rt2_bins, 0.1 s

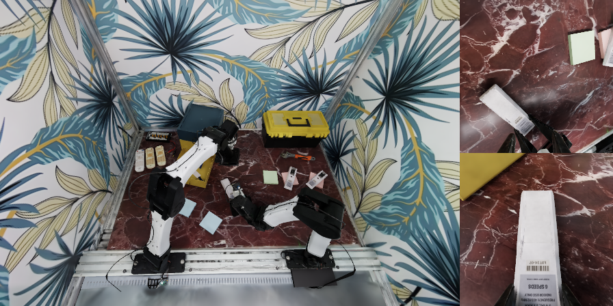R 264 -4 25, 71 32 -62, 40 -92 -1, 40. L 363 6 182, 12 -39 -91, -23 -90 36, 32. Camera -113 76 901, 60 -6 -80, -3 -100 5

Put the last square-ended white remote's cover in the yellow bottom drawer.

0 128 128 125 128 129 129 255 127 131 110 144 136 157 170
